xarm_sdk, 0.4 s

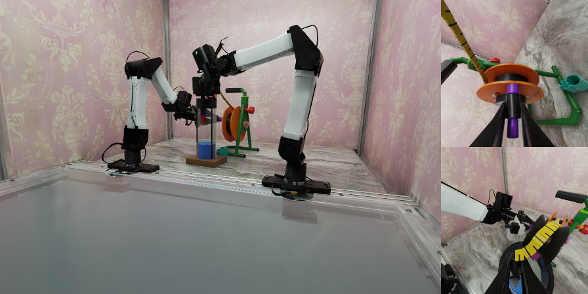R 171 83 293, 79 53 -30, 55 -83 0, 15. L 366 104 173, 22 -96 -17, -47 5 -88, 23. Camera -796 -343 273, 92 33 -19, 34 -94 0
right.set_servo_cartesian([170.7, 82.6, 292.8, 179.5, -72.3, 34.1])
right.set_gripper_position(139)
left.set_servo_cartesian([366.1, 103.7, 173.3, -100.8, -26.4, -162.5])
left.set_gripper_position(212)

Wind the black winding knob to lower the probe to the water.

right.set_servo_cartesian([170.7, 82.6, 292.8, 179.3, -72.2, 34.1])
right.set_gripper_position(0)
left.set_servo_cartesian([372.0, 101.5, 182.0, -101.2, -27.4, -163.3])
left.set_gripper_position(168)
